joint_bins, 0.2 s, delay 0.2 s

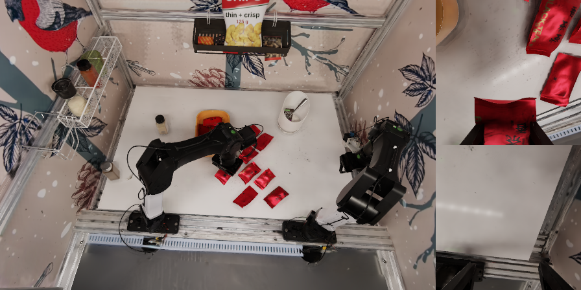R joints -32 86 74 -78 1 -44, 211 -443 158, -1 0 -100, 17 -98 -1, 61. L joints -54 106 88 -73 1 -22, 198 28 123, -2 0 -100, -52 -85 0, 40. Camera -188 40 974, 51 3 -86, 6 -100 0

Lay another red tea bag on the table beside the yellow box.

128 128 128 128 128 128 180 123 131 113 147 129 131 112
